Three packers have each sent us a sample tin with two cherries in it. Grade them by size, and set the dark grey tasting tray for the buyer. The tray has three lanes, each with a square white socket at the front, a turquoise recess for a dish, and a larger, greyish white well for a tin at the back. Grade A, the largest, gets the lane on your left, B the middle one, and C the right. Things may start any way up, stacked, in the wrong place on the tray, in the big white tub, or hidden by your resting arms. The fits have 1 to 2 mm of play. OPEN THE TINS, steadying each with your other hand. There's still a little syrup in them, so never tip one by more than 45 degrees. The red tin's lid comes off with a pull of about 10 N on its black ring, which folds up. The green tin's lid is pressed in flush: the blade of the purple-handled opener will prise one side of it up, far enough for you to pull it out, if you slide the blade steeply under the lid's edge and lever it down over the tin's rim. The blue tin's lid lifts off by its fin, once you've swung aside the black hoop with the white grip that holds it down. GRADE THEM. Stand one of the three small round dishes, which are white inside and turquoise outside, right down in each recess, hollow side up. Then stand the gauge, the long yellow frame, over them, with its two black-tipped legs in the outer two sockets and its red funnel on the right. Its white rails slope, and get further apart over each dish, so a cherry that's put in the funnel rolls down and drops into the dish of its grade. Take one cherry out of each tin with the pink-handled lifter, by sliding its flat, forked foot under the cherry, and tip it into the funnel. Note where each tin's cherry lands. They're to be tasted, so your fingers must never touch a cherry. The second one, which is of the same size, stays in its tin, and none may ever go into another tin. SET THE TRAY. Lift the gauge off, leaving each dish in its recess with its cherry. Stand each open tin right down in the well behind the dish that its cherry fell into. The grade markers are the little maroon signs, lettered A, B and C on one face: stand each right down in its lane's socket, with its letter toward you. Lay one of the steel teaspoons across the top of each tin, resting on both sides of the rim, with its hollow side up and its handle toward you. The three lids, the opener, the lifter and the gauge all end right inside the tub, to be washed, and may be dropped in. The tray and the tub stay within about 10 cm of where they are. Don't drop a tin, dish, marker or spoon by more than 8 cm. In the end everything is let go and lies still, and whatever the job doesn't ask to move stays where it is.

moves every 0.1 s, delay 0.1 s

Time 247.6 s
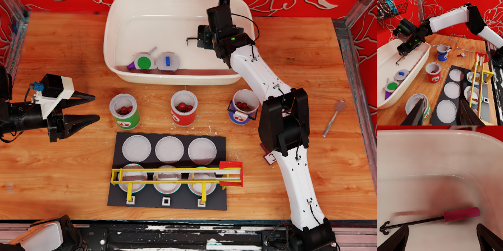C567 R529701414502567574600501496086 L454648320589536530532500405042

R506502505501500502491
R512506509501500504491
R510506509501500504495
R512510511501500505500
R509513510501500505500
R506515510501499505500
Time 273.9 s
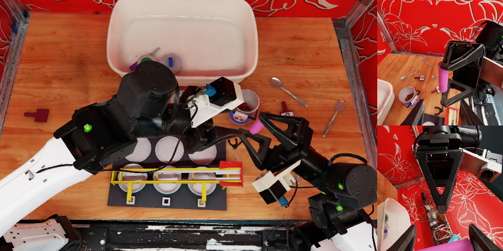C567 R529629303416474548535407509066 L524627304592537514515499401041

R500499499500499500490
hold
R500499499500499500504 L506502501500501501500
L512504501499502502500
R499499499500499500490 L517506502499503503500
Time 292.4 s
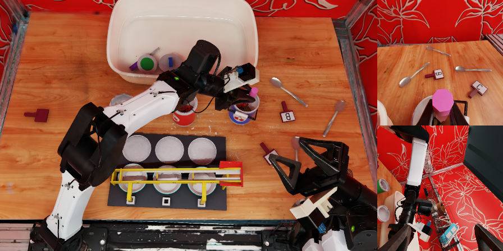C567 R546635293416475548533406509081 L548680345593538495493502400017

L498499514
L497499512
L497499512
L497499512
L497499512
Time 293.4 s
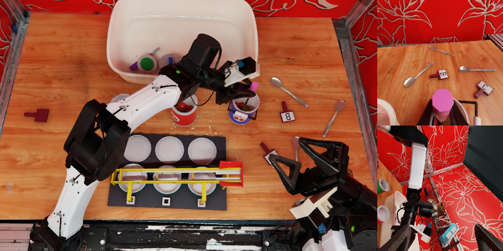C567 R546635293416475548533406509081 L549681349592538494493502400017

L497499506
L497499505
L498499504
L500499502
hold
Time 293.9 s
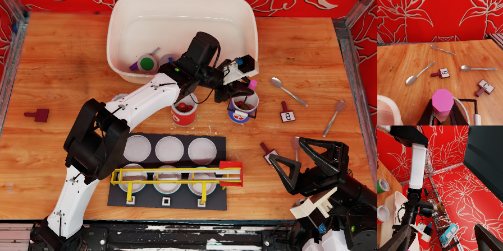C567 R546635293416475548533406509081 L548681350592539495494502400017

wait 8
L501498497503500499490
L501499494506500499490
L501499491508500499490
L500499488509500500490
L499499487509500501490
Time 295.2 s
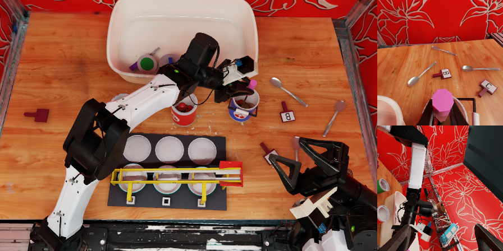C567 R546635293416475548533406509081 L548681350593537497494506400017

L499499487510500501490
L499499487510499501490
L499499487510499501490
L499498487510499501490
L499498487509499501490
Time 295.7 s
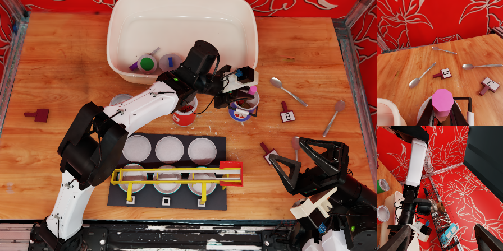C567 R546635293416475548533406509081 L548681347593537500494516401017

L498498489507499501490
L498497491504499501490
L497491491499500501490
L497486489495500501490
L496481486492500501490
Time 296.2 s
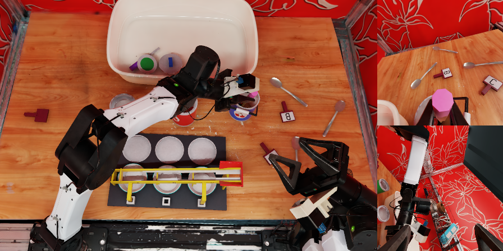C567 R546635293416475548533406509081 L548681345593537503494522403017

L496476483489500501490
L497468484490501500490
L498460485493501499490
L499451486496502498490
L500442487498502496490
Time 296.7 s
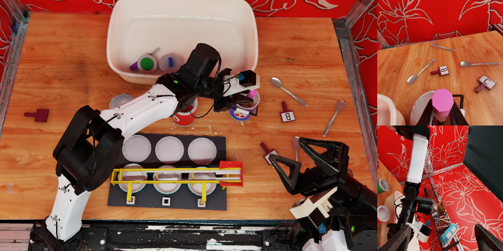C567 R546635293416475548533406509081 L547681345591542502496514401017

L500434488500502495490
L500432488501502494490
L500434487501502495490
L499438487501503495490
L499443486500503496490
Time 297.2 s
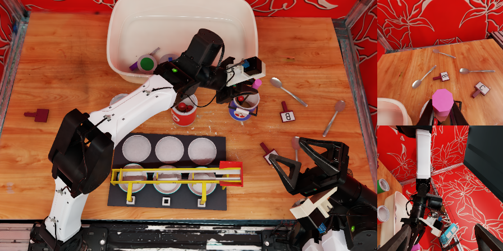C567 R546635293416475548533406509081 L547668345591542502496513401017

L498446485500503496490
L499455484500503496490
L498463485500503496490
L498469485500503495490
L499468486501503495490
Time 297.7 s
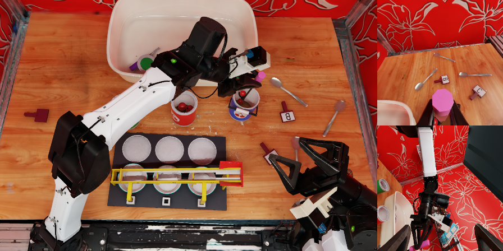C567 R546635293416475548533406509081 L547661345590543502496512401017

L500467486502503494490
L500467486502503494490
L500468488502503494490
L501476490502503495490
L502489493500502497490
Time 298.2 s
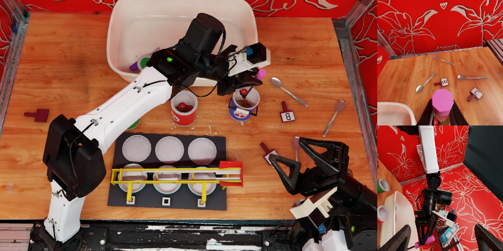C567 R546635293416475548533406509081 L546656344591541502496513401017

L503500497
L502504500
L501505502
L501505502
L501506502
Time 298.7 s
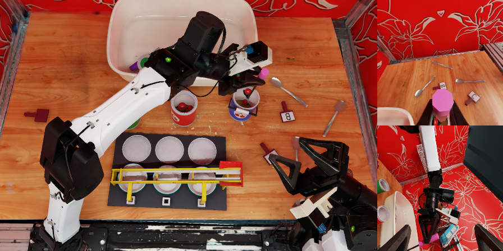C567 R546635293416475548533406509081 L546651341593538500495513401017

L500506501
L500507501
L500507501
L500507501
L500506501
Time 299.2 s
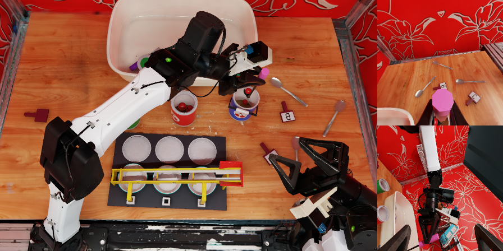C567 R546635293416475548533406509081 L547651341593537500495513401017

L500505501
L500505501
L500503501
L500503501
L500503501
L500503501
R505503506493503503500 L499499496
R510505511487506506500 L498494491
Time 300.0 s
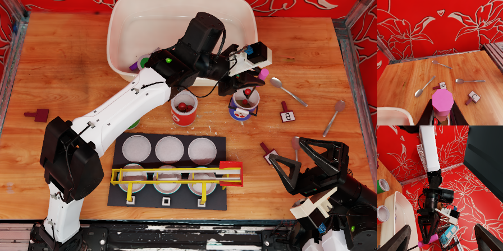C567 R546635293416475548533406509081 L546652341593538500495513401017

R514508516482508508500 L495488479
R517510520479510510500 L493478469
R518511523477510510500 L489466459503500498490
R518512522477510510500 L488455456505499496490
R515511519482508507500 L490459470505499496490
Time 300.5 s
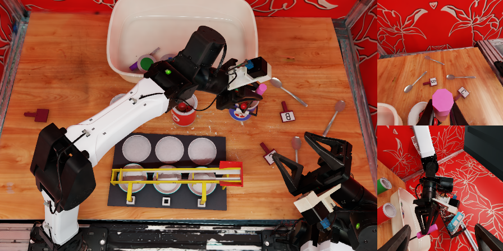C567 R550636296422478559541411522081 L545654332591542497493509401017

R514513518482508507500 L491465472504498496490
R514513518482508506500 L490473471503498497490
R512509513487507504500 L490482476502498499490
R513511514486507504500 L491476470503499498490
R514513515484508504500 L489472467503498497490
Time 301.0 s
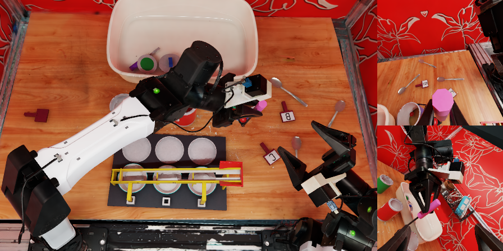C567 R554638301429485568550421535081 L542648319591541498493510401017

R510510511487506502500 L489477473502498497490
R512511513485507502500 L489475470503498497490
R514515516481507503500 L489475468503497497490
R513515514484506502500 L490481475502497498490
R514516514482506502500 L490479470502498497490
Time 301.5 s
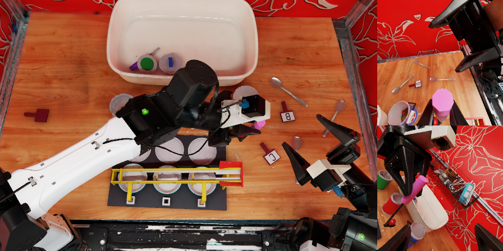C567 R558639305435495576556430544081 L539644307591541498493511401017

R514518514480506502500 L488480469502497497490
R511513511484505501500 L489485476502497498490
R512515511482505501500 L489483471502498497490
R512517511479504501500 L488484470502497497490
R509512509484503500500 L489489476502497497490
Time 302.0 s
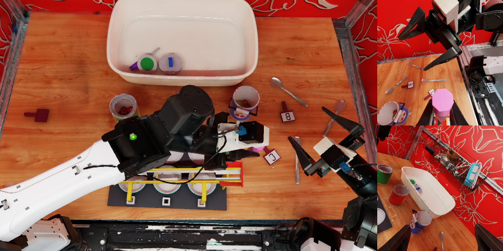C567 R562641310441510580562443553081 L536642294591541498493511401017

R511514510482502500500 L490490474502498497490
R511516509480502500500 L490494475502497496490
R513513511477502501500 L490502479502497497490
R513514512475501501500 L492503483502497496490
R512516510474500501500 L496495496503496495490
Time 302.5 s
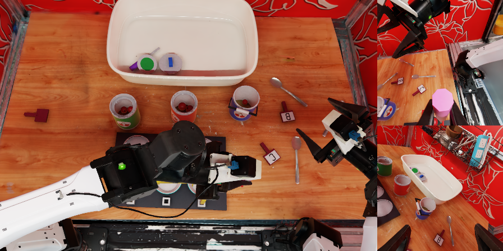C567 R568644316446531578567459562081 L532647282590543497491510401017

R511516508474499501500 L498489502503496494490
R505513502481498501500 L499482502503498494490
R503513500483497502500 L498487502502498495490
R501509498485496502500 L498490501502499495490
R502506502485495503500 L497493501502499495490
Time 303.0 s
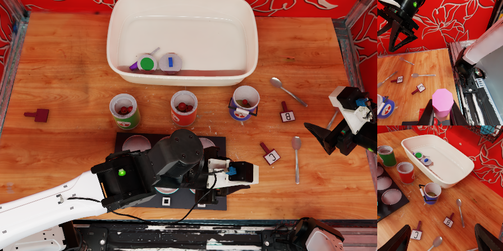C567 R574648321447552567569480569081 L532649281591542499493511401017

R500506501489496503500 L497491501502499496490
R498506499490495503500 L497491500502499497490
R498504499491495503500 L497491500501499498490
R500502502490495504500 L497492501501499498490
R500504503489495504500 L497491500501499498490
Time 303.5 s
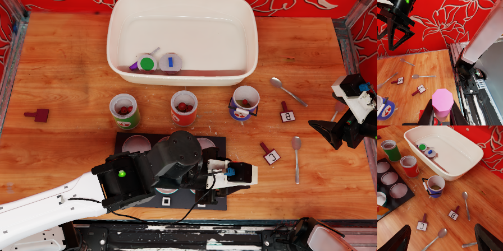C567 R577650322445561557568492573081 L532649282591541499494512401017

R499505501491496504500 L497491500501499498490
R497503499494496504500 L497492501501499498490
R495501497497497504500 L497493500
R494499498499497503500 L498495500
R495499499500497503500 L499498501
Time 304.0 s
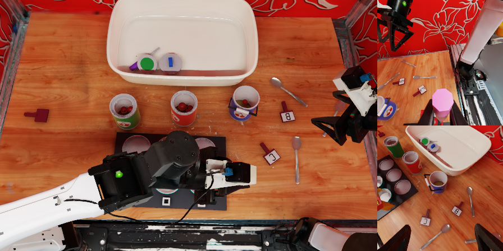C567 R578651323444566550567500574081 L531647281592539500494513401017

R495499500501497503500
R495499500501497503500
R496499501501498504500
R496498501501498504500
R496498501501499503500
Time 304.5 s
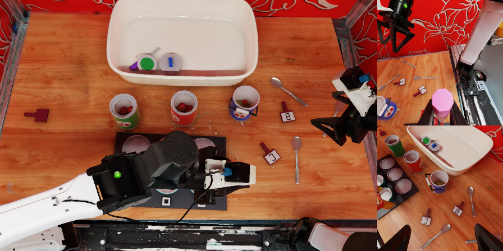C567 R578651323443566549566500576081 L531647281592539500495513401017

R497498500
R498498500
hold
hold
hold
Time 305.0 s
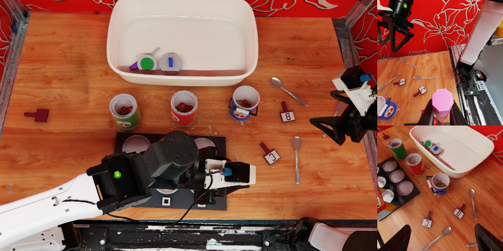C567 R577651323441564549565501576081 L531647281592539500495513401017

hold
L500499508493500500490
L500498516486500500490
L501498523480500500490
L502496524477501499490
L502496520476503499490
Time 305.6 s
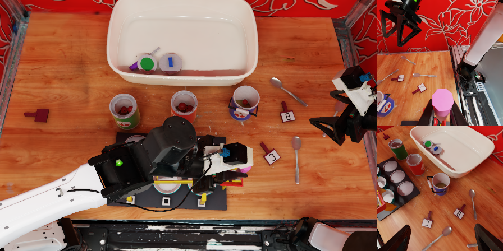C567 R577651323441564549565501576081 L531648287592539499497504400017

L502496518475504498490
L502497517475504498490
L502499517475504498490
L502500517475504498490
L502500518475504498490
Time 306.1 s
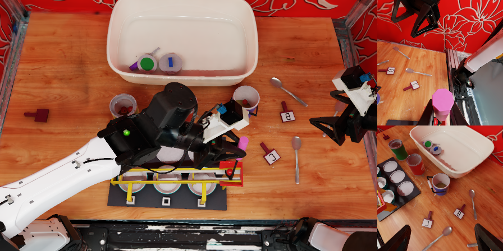C567 R577650323441564550565501576081 L531649297592537489499475403017

L502500517476504498490
L502499514479504497490
L502498510482504497490
L503495505488504497490
L503493505491503497490
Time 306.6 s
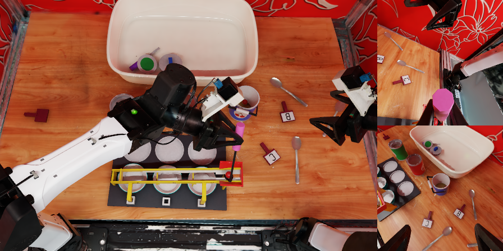C567 R577650323441564550565501576081 L531653305592533478499446416017

L503493506493503496490
L502495509493502497490
L502498510492502497490
L503498510492502497490
L503497509493502497490
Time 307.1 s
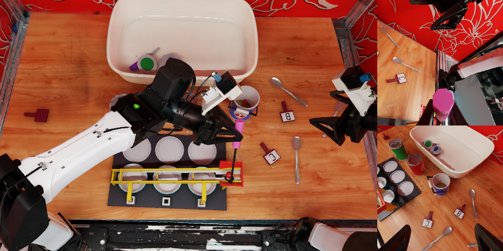C567 R577651323441564549565501576081 L531654307592530474498437422017

L503495506495502497490
L502493504498502497490
L502492503500502497490
L502493503500502498490
L502494503
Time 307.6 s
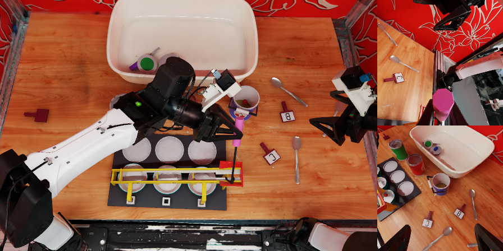C567 R577651323441564549565501576081 L531655308592528472498433425017

L502494503
L501497502
hold
hold
hold
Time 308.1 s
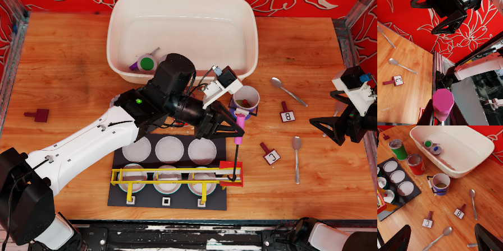C567 R577651323441564549565501576081 L532653309592526471495434425017

hold
hold
hold
hold
L500489500
L500476500
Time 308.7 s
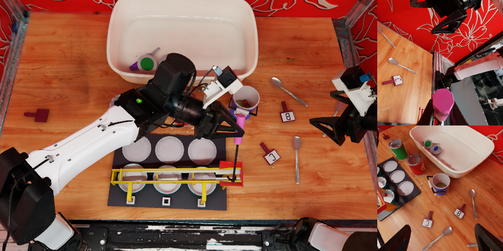C567 R577651323441564549565501576081 L532653309592526471496433426017

L499460501507498500490
L497453500513496500490
L489460505518494502490
L482466508522493503490
L474481517523492503490
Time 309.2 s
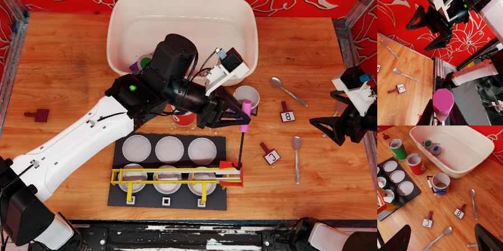C567 R577651323441564549565501576081 L533640311593527475496440420017

L467493526524492503490
L471502523519493503490
L473507523519494504490
L474509522520495503490
L474510521519496503490
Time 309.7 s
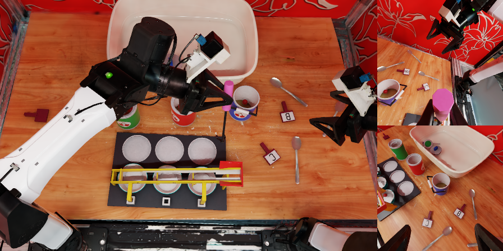C567 R577651323441564549565501576081 L523637322594534491505462407017

L471514524519495503490
L472517524519496503490
L474517522519496503490
L476515523520496503490
L479513521520497502490
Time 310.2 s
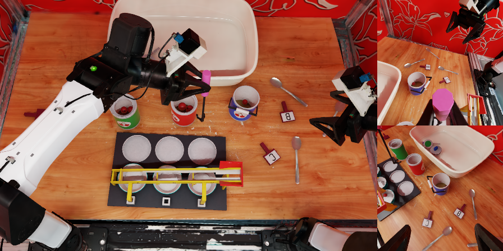C567 R577651323441564549565501576081 L513644333592538503512480403017

L482511519518497502490
L487507512514498501490
L491507509511498501490
L493508506508499501490
L493510506507499501490
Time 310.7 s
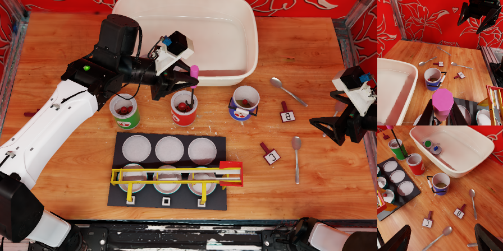C567 R577651323441564549565501576081 L507648339592539510514493401017

L493510506506499501490
L494512505504499501490
L495512504503499501490
L496513504
L496514504
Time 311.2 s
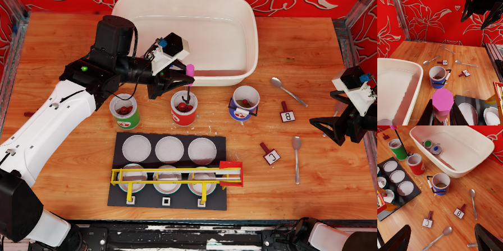C567 R577651323441564549565501576081 L505650342591538513515499401017

L497514503502499501490
L498513502
L499511500
L499509500
L499509500
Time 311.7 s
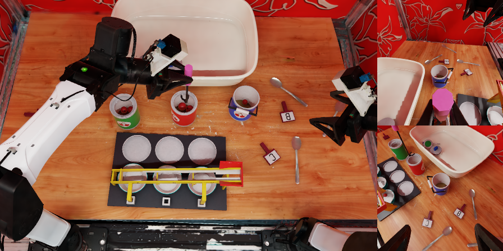C567 R577651323441564549565501576081 L504652343591538514515500401017

L499509500
L499506500
L500502501
hold
hold
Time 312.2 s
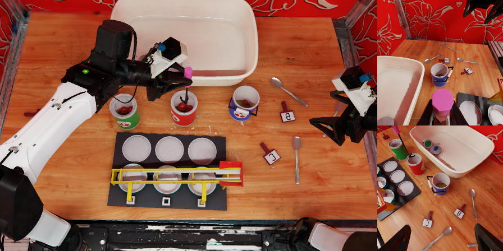C567 R577651323441564549565501576081 L504654343591539514515500401017

hold
hold
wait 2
L500509499
L500518499
L500525499
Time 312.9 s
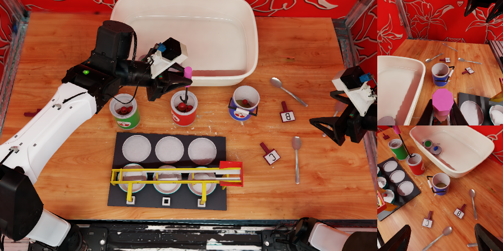C567 R577651323441564549565501576081 L504656343591539515516501401017

L500524500
L500523502
L500525502
L499528502
L498528502
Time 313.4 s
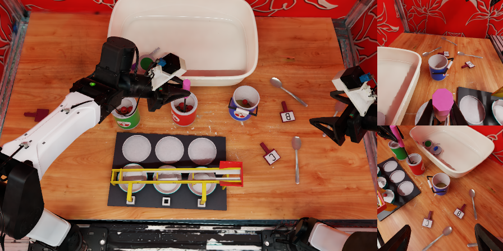C567 R577651323441564549565501576081 L503667341591540514516499401017

L499526503
L500524504503500498490
L501518504504500498490
L501514503504500498490
L501507503504500499490
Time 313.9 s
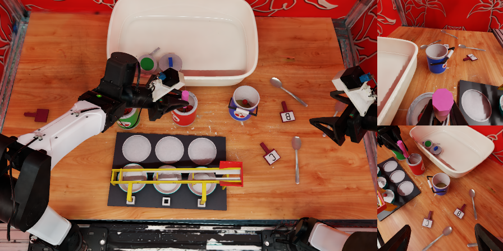C567 R577651323441564549565501576081 L503679340591540514516499401017

L501504503503500499490
L501502503
L501503502
L500504504
L499504507
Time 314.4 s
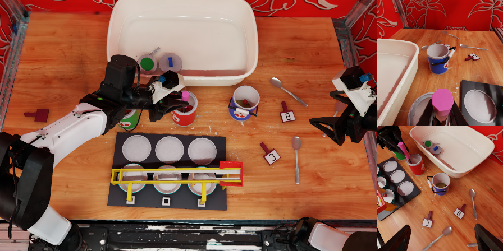C567 R577651323441564549565501576081 L503680341591538516516502401017

L498503509
L498501512
L497501514
L497501514
L498500510
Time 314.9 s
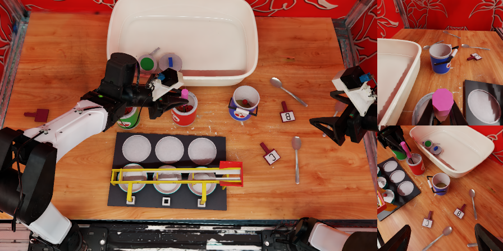C567 R577651323441564549565501576081 L503680344591538516516503401017

L498500509
L498500510
L498500509
L498500506
L499500503
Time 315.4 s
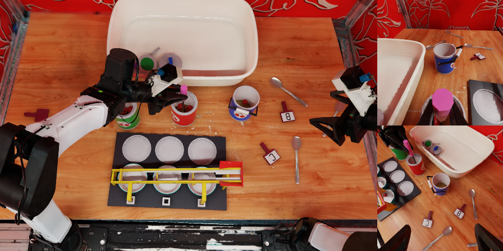C567 R577651323441564549565501576081 L502680346591538516516503401017

L499500502
L499500503
L499500502
L499500502
hold
